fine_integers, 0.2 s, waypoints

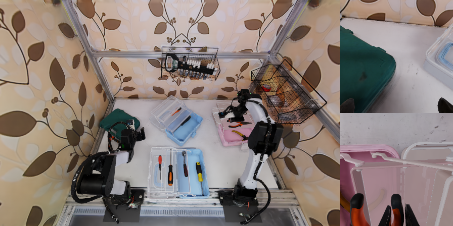R 438 -343 120, 15 9 -98, 98 9 15, 12. L 374 292 95, 91 -1 -41, 3 -100 9, 93. Camera -130 60 882, 64 1 -77, 1 -100 0
43772,-34310,12030,20740,22808,2578,1217,37372,29182,9513,25836,1222,16743,9300

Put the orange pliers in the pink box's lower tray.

44248,-33885,11492,20530,22509,2929,0,37376,29191,9525,25827,1219,16761,9300
